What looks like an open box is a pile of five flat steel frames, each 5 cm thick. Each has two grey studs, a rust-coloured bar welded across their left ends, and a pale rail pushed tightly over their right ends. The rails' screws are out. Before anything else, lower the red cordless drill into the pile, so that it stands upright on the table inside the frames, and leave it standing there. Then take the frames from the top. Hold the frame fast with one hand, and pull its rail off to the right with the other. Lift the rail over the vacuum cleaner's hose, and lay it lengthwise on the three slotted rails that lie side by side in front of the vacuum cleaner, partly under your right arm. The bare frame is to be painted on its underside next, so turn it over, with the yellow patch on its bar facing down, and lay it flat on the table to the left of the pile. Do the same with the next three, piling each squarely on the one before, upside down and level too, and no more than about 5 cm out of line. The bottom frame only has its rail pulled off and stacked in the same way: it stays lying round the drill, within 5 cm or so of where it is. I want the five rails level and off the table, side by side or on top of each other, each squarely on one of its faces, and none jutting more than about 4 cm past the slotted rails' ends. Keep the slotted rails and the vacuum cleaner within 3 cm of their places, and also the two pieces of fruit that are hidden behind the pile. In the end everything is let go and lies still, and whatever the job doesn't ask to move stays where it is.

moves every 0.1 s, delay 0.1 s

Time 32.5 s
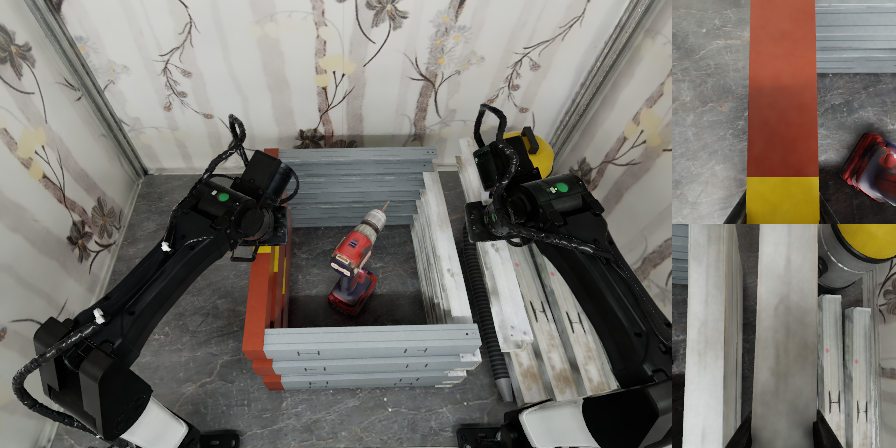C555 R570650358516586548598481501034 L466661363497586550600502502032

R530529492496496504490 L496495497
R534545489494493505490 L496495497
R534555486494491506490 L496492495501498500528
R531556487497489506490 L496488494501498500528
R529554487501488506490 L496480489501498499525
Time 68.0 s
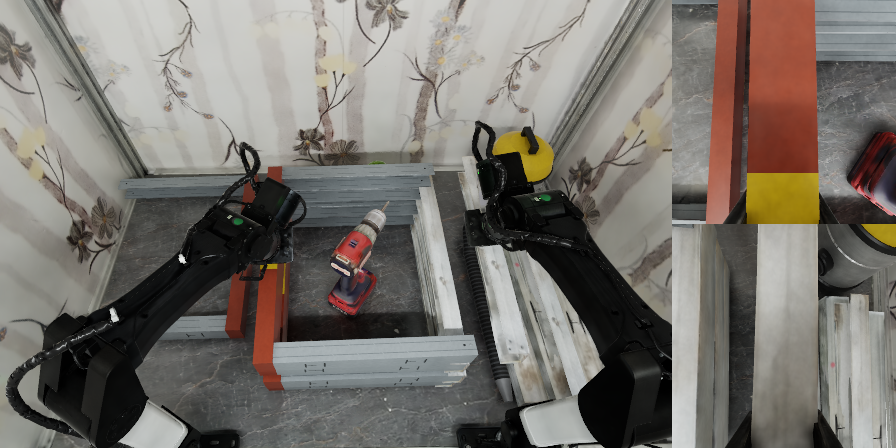C555 R576666364516587547598482500034 L467673361496586551600502504032

R530543486505491507490 L504488507506500497528
R526543486507490507490 L505485505506500497528
R518539487508491507490 L504477499505500497525
R512535488509491507490 L505468496506499496500
R504527492508492505490 L505457493508499493500
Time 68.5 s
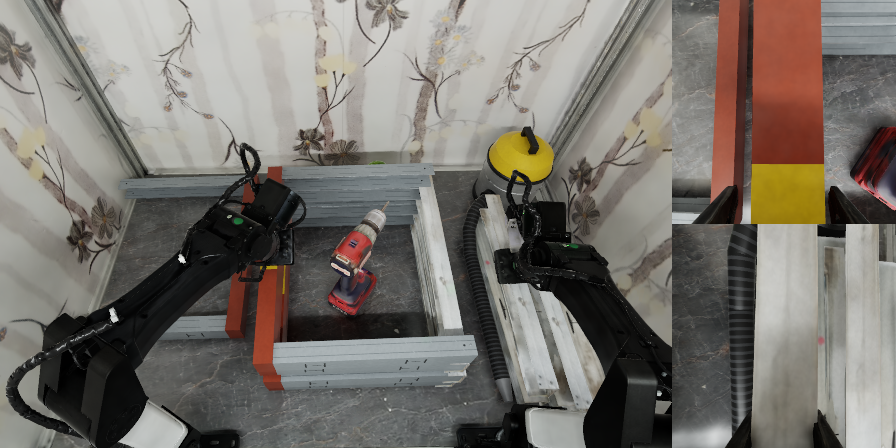C555 R592687355511588545599488501034 L466673360495587548600504504059

R499528491505493504490 L503450490510498490500
R494525494503494503490 L499445492512496484500
R493520498503495503490 L498443494514494479500
R494516501503495503490 L498444498516493474500
R494517500502496503490 L496445502518491471500
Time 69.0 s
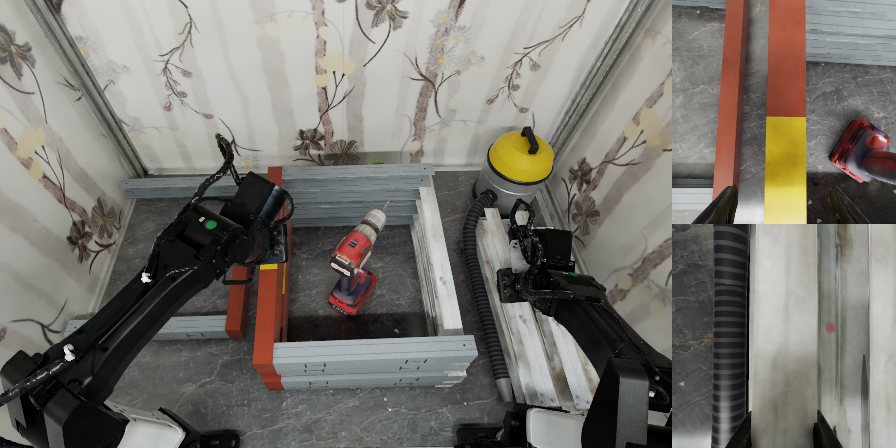C555 R594696352508587548599489503034 L466659354504585553599492506060

R494518497500496503490 L496445505519491468500
R493517494499497504490 L499446507520492467500
R493515494499497504490 L500445509521493466500
R492516492498497504490 L502442510523493466500
R492516491497497504490 L500438509524494465500
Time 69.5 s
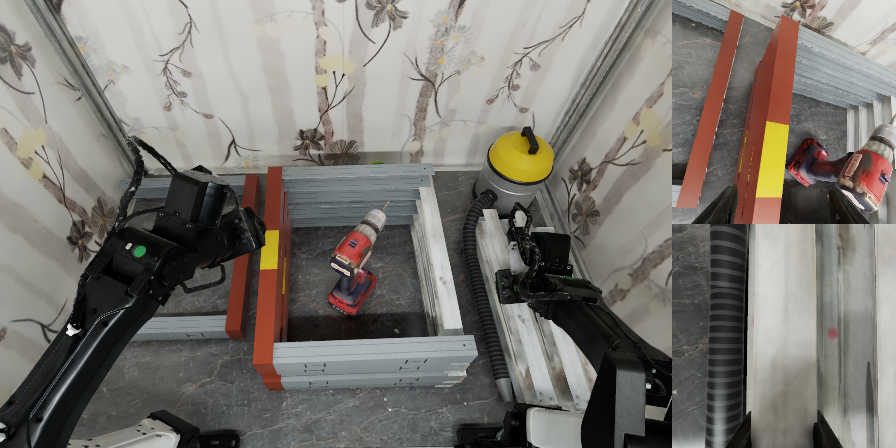C555 R594698353508586550599489503034 L460643351522571566589458515060

R492517489496497504490 L499434508525494465500
R492516489496497504520 L497431508526494465500
R492515488496497504520 L496429507527495465500
R492507485496497504518 L495427504527496465500
R492498482496497504500 L492424502528496465500
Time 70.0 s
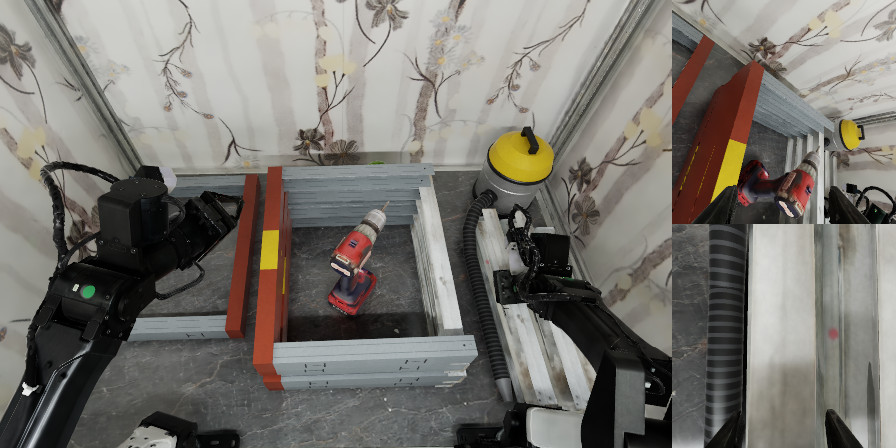C555 R594699353508586550599489503052 L455627351535547581565426515060

R492483477497496504500 L491420499529497465525
R491468473498496504500 L489418497529498466525
R485453472499492504500 L486417493530499466513
R479446471498488504500 L484416490530499467500
R466446469497482504500 L482417485531500468500
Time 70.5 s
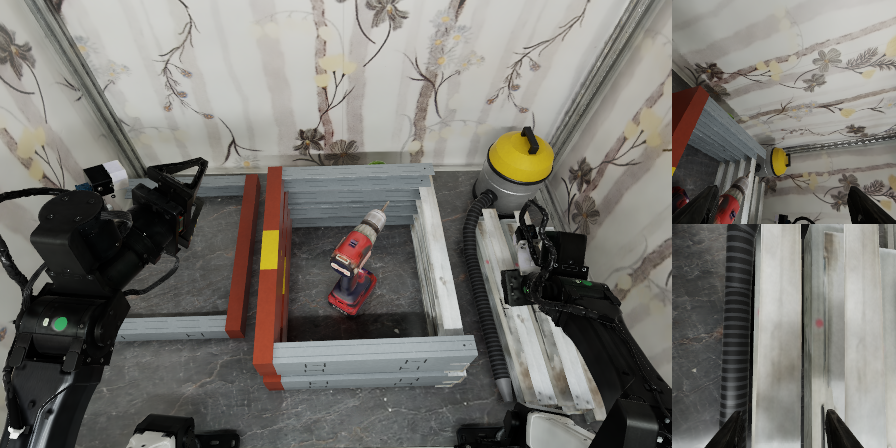C555 R594686348507585553599489505052 L448608350538515591530405503084

R456448466495477504500 L481415482531500468500
R444452464494471505500 L481419480531501471500
R438454464494467505500 L482423478530501473500
R432464461493463504500 L486435478527502479500
R429472459492461504500 L490444478524502484500
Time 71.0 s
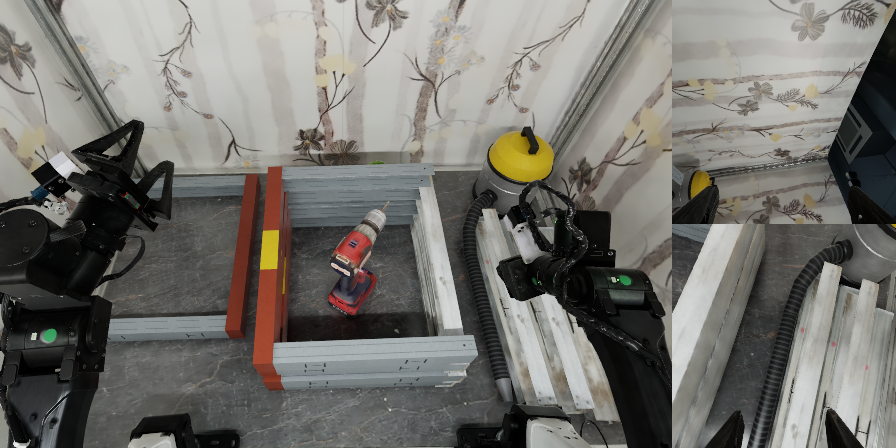C555 R579660342492582557594487532052 L438589349531483594494402484084

R427485455490460503500 L495456479520502491500
R428493454489460503500 L499465481517502495500
R428503454488459501500 L501471483515501498500
R430508454488459501500 L501474484514501500500
R431509453489460500521 L501475484514500501500
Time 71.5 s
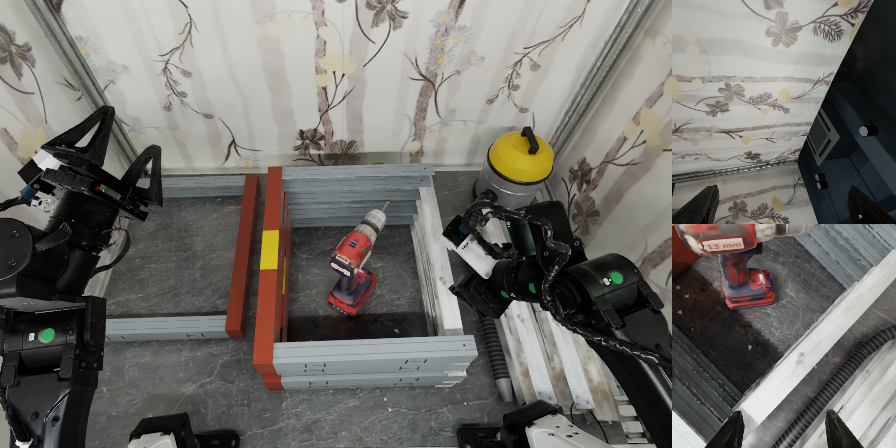C555 R550652329466585541565490575052 L436583347529472592482404477084

R432507452490460500521 L501476484514500501500
R433506452491461500511 L502477486513500502500
R435506452492462501500 L501480488512500502500
R446507457492467501500 L501484492509500501500
R454504463494472502500 L501489494507500501500
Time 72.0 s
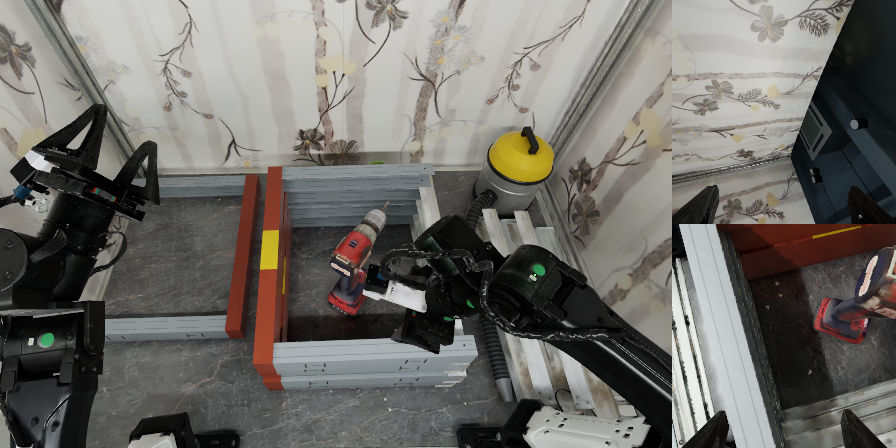C555 R522654313455588512520496598073 L436579345529466589482406470084

R469501474495480502500 L501492496505500501500
R479499479496486503500 L501495498
R490499485496491502500 L500498499
R494500487496493502500
R496500489496495502500 L500502501
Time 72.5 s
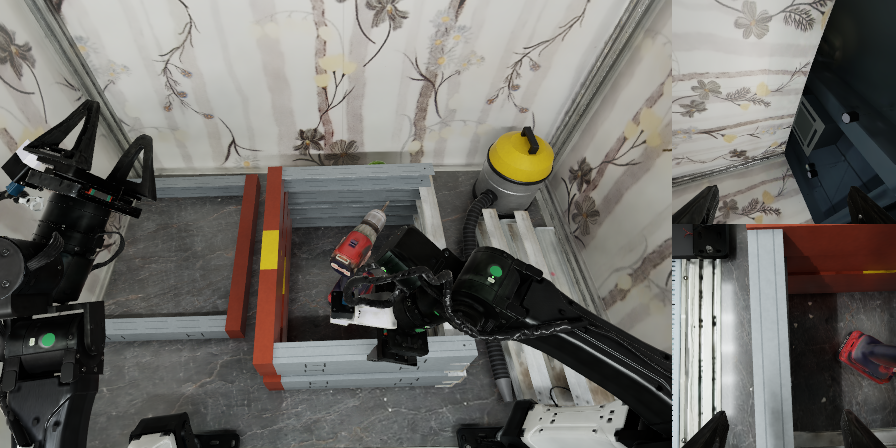C555 R512655308454589503502497600073 L437576343530461587483408465084

R497501488495495502500 L500502502
R497501488495495501500 L500502502
R497501488495495501500 L500502501
R498502490496496501500 L500502501
R500502492497497500500 L500502501
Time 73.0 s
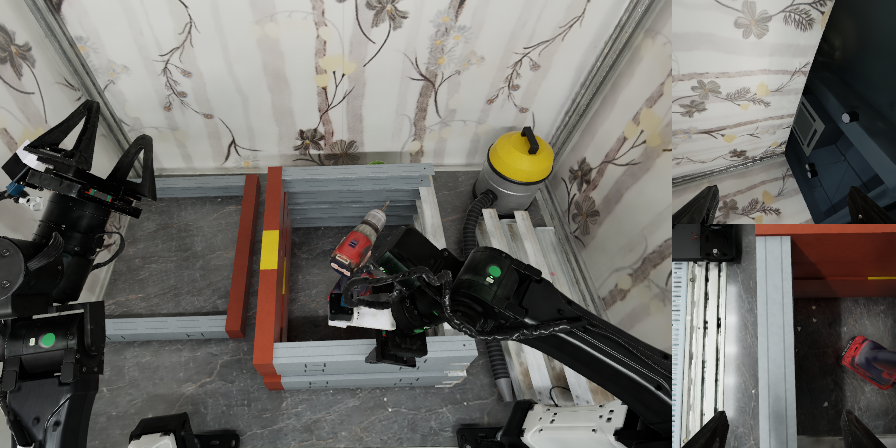C555 R511655307452588501499499600073 L437576343530461587483408465084

R501502495
R502502496
R503502498
R502502499
R502502500
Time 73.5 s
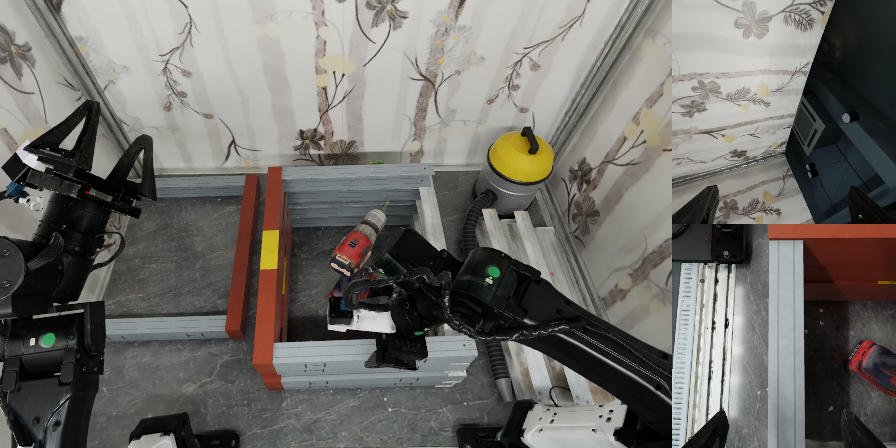C555 R511655305452588498497501600073 L437576343530461587483408465084

R501502500
R501501501
hold
hold
hold
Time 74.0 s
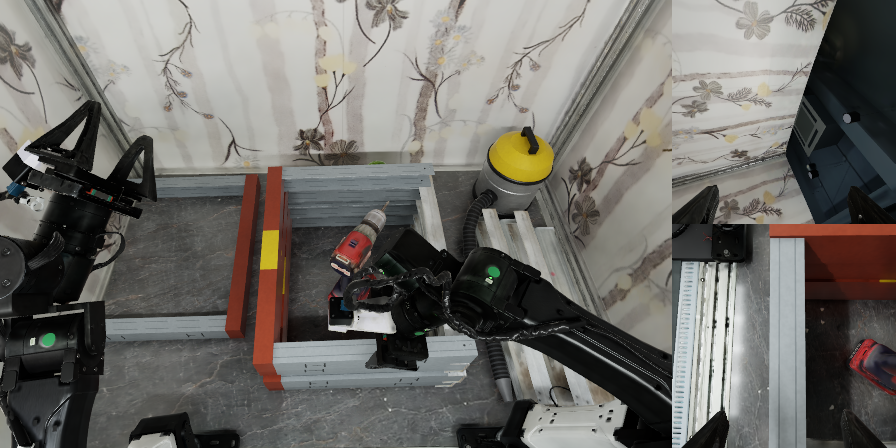C555 R511655305452588497497501600073 L437576343530461587483408465084

hold
R498508501
R496514501
R490526502
R485533503
R479536505
R475536507502502502500
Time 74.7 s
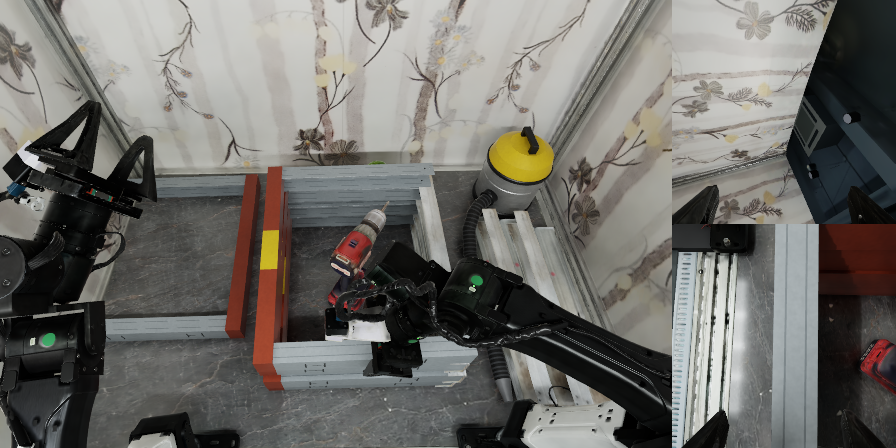C555 R509664303454589495495503600073 L437576343530462587483408465084

R476528508503502503500
R479521508503503504500
R484511508503503504500
R488506507503503503500
R492503506502503502500
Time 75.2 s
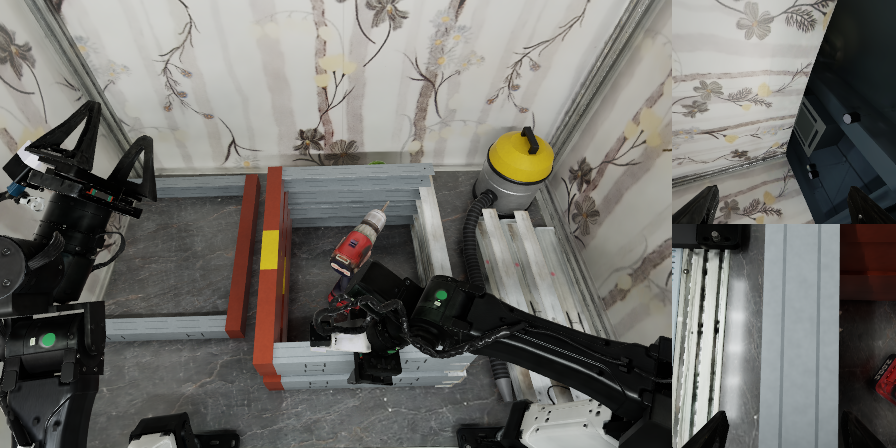C555 R503674304454589494495503600073 L437576343530462587483408465084

R495503505502503501500
R497503504502502501460
R498504504501502500460
R499504504501502500460
R499504503501502500466
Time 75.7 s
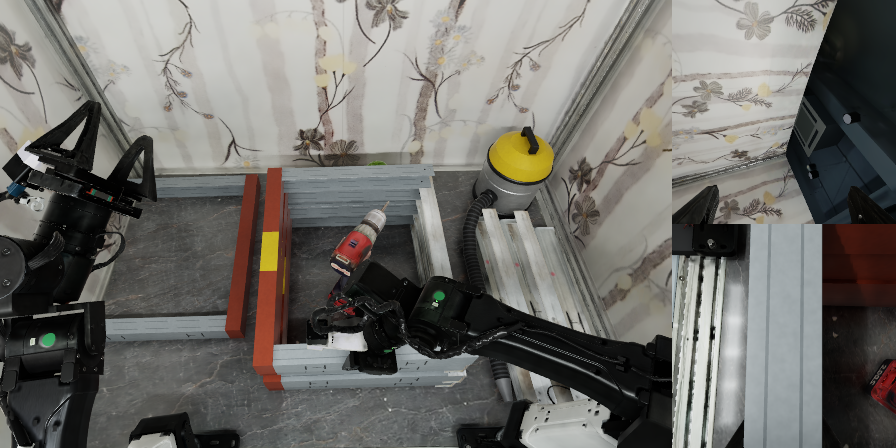C555 R502674304452588496495502600034 L437576343530462587483408465084

R499504503501501500467
R499503503501501500467
R499503503501501500467
R499503503
R499503503
R500502503
R500500503
R500491503503501500490
R499483504503501500490
R498466506506501502490
R496450508508500503490
R493436510510500509490
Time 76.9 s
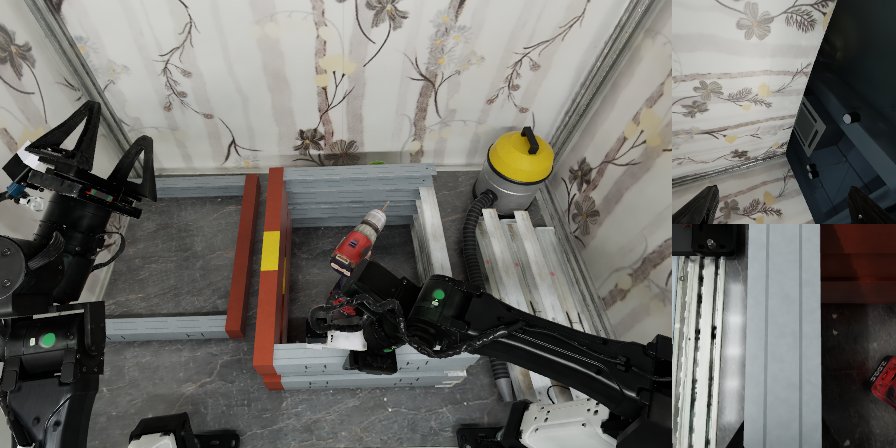C555 R502672304454589496497503600034 L437576343530462587483408465084

R488428511512499514490
R488429507511499520490
R489429503509499525490
R489425501508499531490
R484417500507499538490
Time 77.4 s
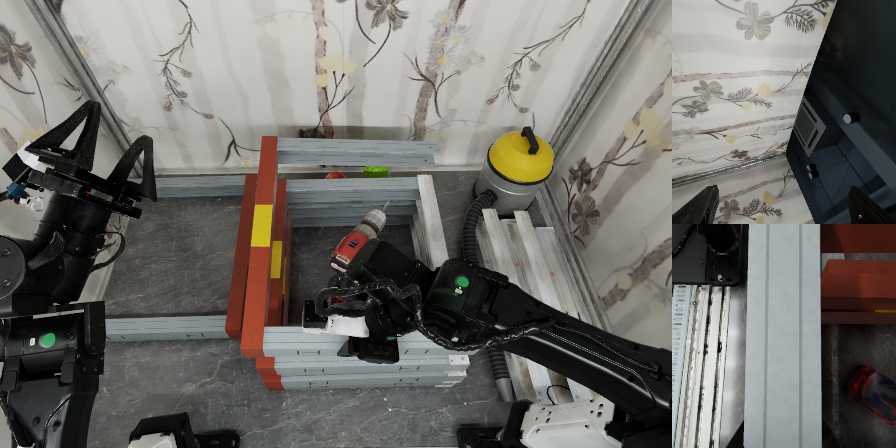C555 R500656305445583500497498600034 L437576343530462587483408465084

R482413501508498542490
R482414501508497543490
R485417500507495543490
R487416499508494543490
R491415498510493544490 L502499499500501500500
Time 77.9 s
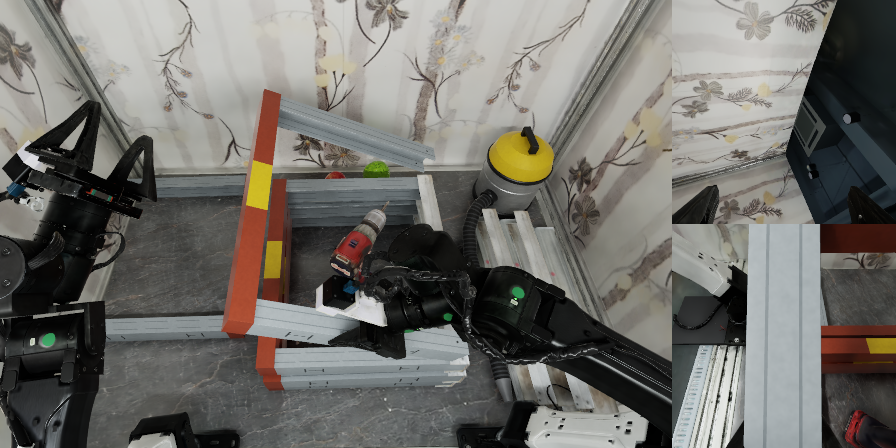C555 R497638304419558500500500600034 L437576343530462587483408465084

R495413496512491545490 L505499498500502500500
R501414494514490546490 L518499493500508500500
R505415493517489546490 L531499487500513500500
R510418490519488544490 L551498479500522500500
R514420488521487543490 L563499474499528500500
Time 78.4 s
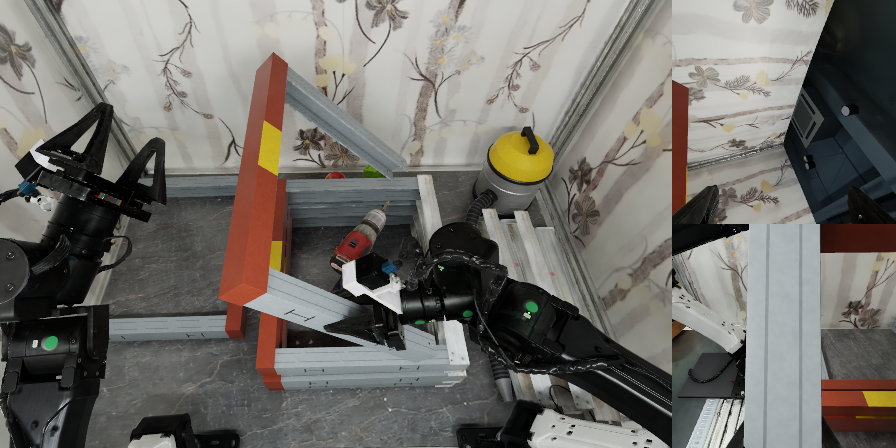C555 R496627305403525495496502600034 L443576341537461584480408466084

R517425486522489538490 L563500475498528500500
R519430484522490534490 L558501478498526500500
R517436483522493528490 L541500485498518500500
R516442484521495523490 L527497489500512500500
R515449486519497519490 L512496496500505500500
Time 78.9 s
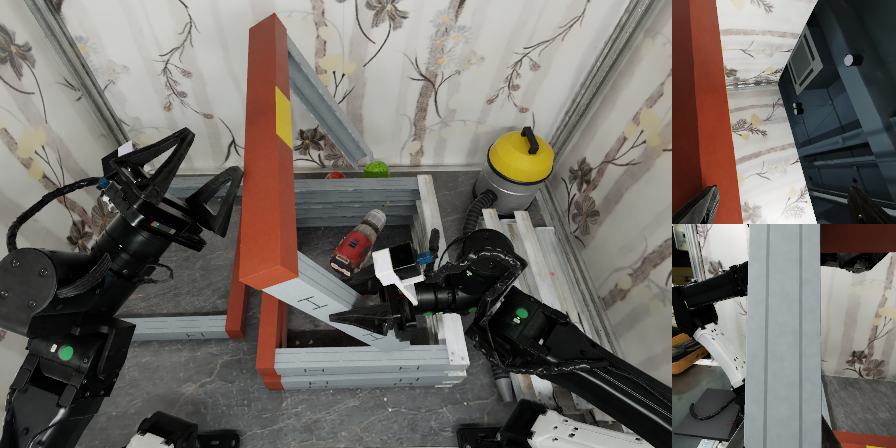C555 R498619305401500488488497599034 L467575330564460566469408475084

R514452487519498517490 L507498500500503501500
R513453487520498516490 L506498500499503501500
R513454487520499516490 L506498500499503501500
R512456487519499515490 L506499500499503501500
R510464492516500512490 L504497499
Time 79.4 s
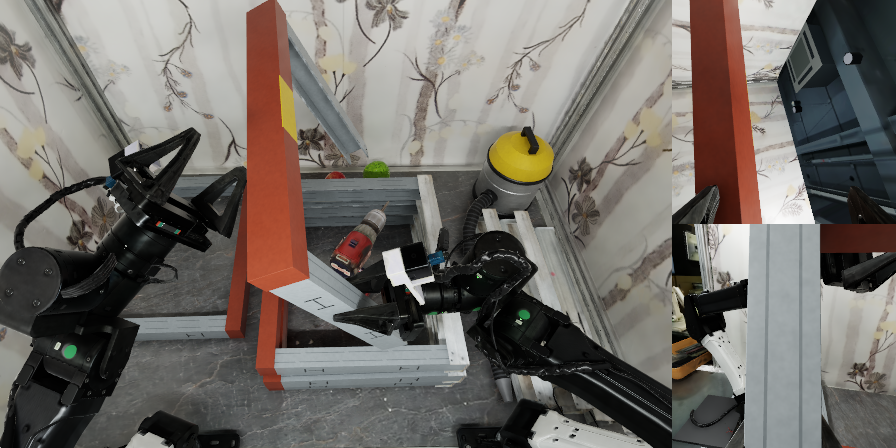C555 R500614303401494485485492599034 L468576330565461565468408476084

R505475497511501508490 L502495497
R501488502505502504490 L501493496
R498499504 L500495497
R497505505496501498490 L500498498
R497506505496501498490
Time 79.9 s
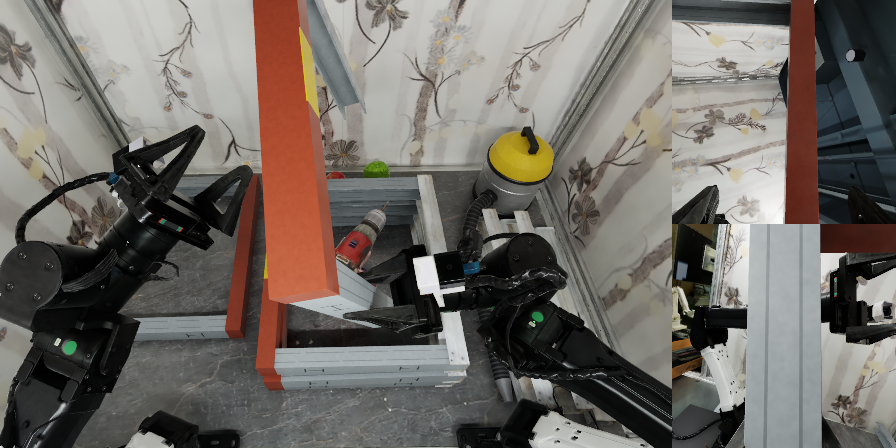C555 R502605300403485482486475596034 L470575330567461564468408477084

R497506505496501498490
R497506505496501498490
R497506504496501498490
R498505503497501498490
R499504502
R500503501
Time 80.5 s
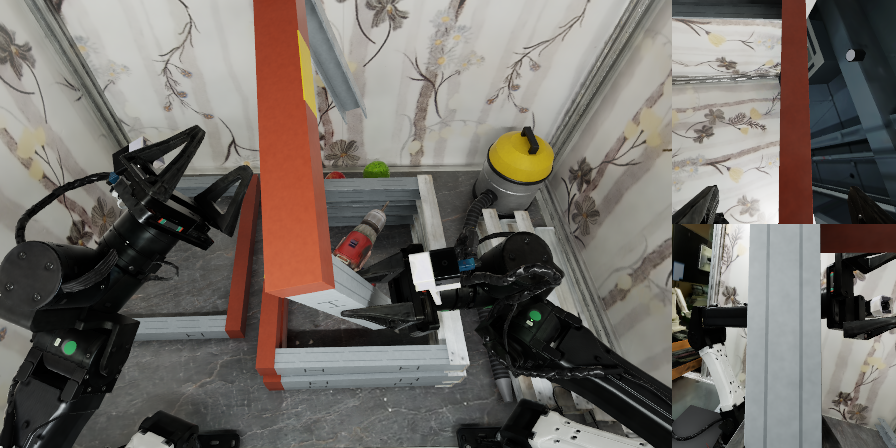C555 R502606301402486484487478597034 L470575330567461564468408477084

R500502500
hold
hold
hold
hold
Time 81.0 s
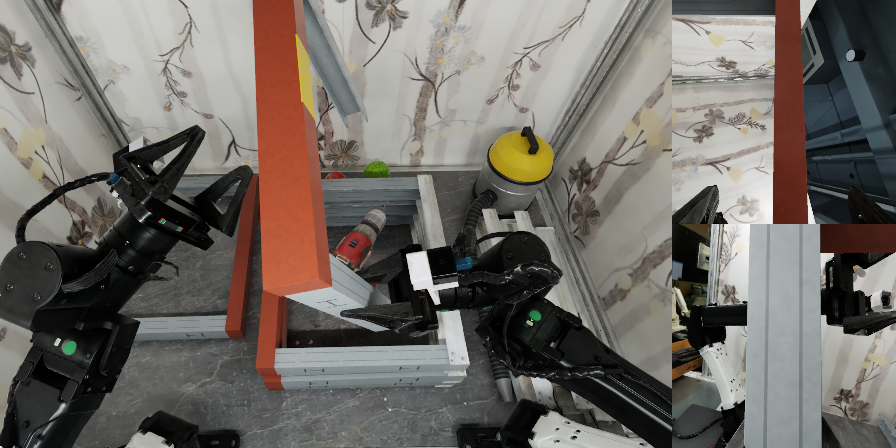C555 R502606301402487484487479597034 L470575330567461563468408477084

hold
L505497505
L510493509500500501500
L519484516
L524478524501498502500
L527476528501497502500
L526476529502496502500
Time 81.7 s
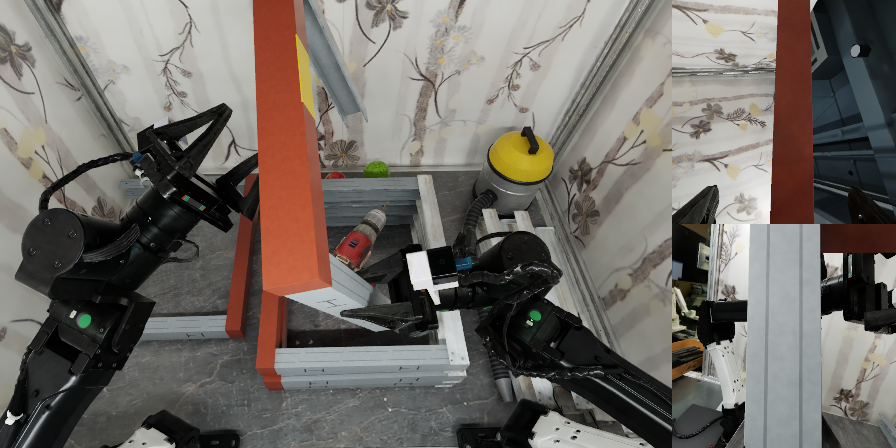C555 R502606301402487484487479597034 L478571336570463561468407480084

L521480524502496501500
L514480518503496500500
L507485511503496500500
L503488507503496500500
L500491503502497500500
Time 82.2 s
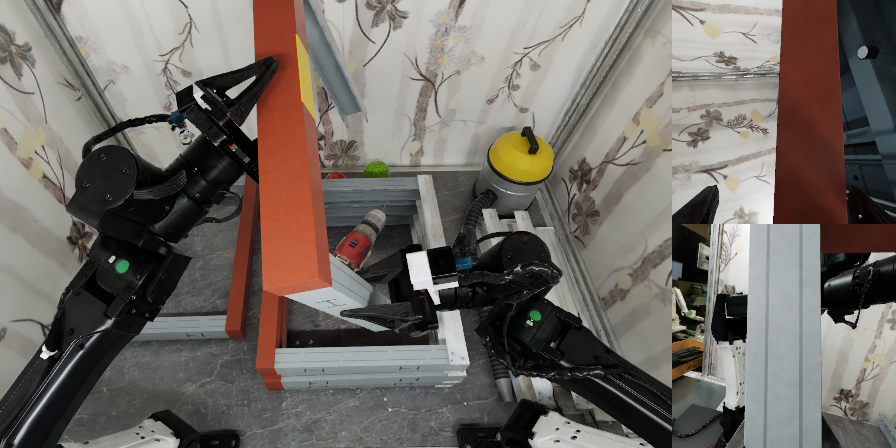C555 R502606301402487484487479597034 L488566345570464562470407481084

L498492501502497500500
L497493500502498500460
L497494500502498500460
L497494500502498500460
L498496500502499501460
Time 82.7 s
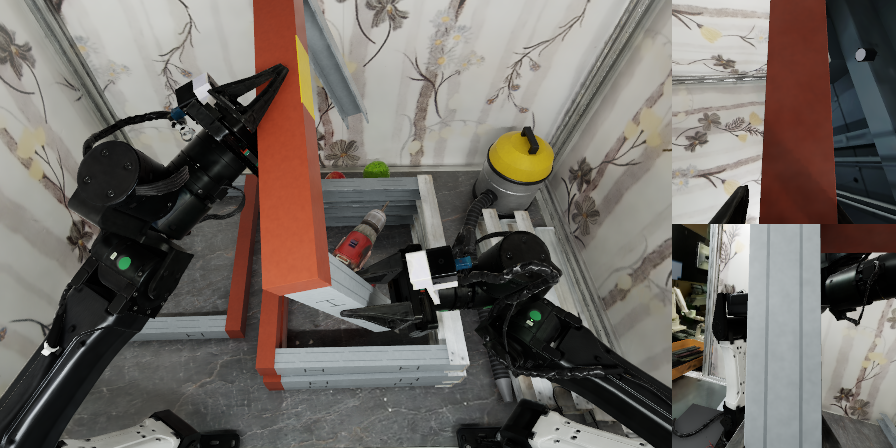C555 R501607302402487484487480597034 L487565346568463563469407480040

R500499499 L500499500501499501465
R500498498 L501500500501500502469
R500499498 L501500500501500502469
R500499498 L500501501501500502469
hold
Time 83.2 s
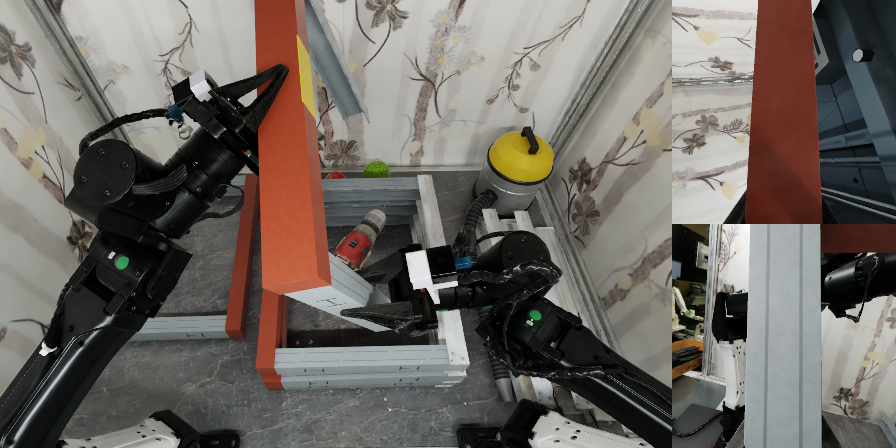C555 R502607302402487484487480597034 L487564346568463563469407479033

L501502500
L501502500
L501502500
hold
L501502500
hold
L501502500
L501502500
L501502500
L501502500
L501502500
L501502501
L501502501
